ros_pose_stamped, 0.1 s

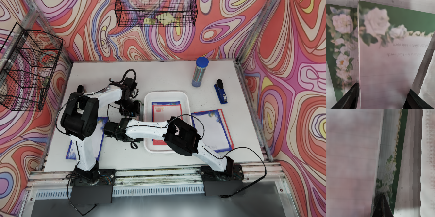R 204 109 16, 32 -11 -94, -2 -99 11, 0. L 330 128 20, -1 -19 -98, -5 -98 19, 55. Camera -128 -10 900, 49 -3 -87, -3 -100 1
right_pose: {position: {x: 0.2035, y: 0.1086, z: 0.0159}, orientation: {x: 0.985, y: -0.003, z: 0.164, w: 0.057}}
right_gripper: {position: 0.0000}
left_pose: {position: {x: 0.3295, y: 0.1281, z: 0.0204}, orientation: {x: 0.995, y: -0.027, z: -0.002, w: 0.096}}
left_gripper: {position: 0.0546}

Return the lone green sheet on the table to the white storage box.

right_pose: {position: {x: 0.2006, y: 0.1047, z: 0.0020}, orientation: {x: 0.986, y: -0.001, z: 0.153, w: 0.064}}
left_pose: {position: {x: 0.3256, y: 0.1360, z: 0.0206}, orientation: {x: 0.995, y: -0.031, z: -0.002, w: 0.096}}
left_gripper: {position: 0.0446}
